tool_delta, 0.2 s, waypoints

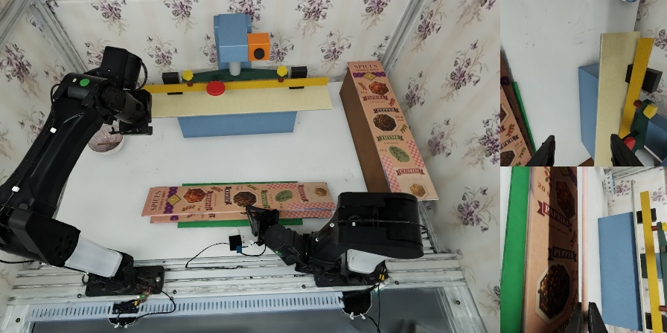R -1 766 316, -57 30 76, 2 -92 38, 4. L -265 565 482, 0 86 50, -4 -50 86, 48. Camera 840, 0 86 52, 100 0 0

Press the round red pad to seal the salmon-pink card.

R496482504505498500497 L500500500500500500501
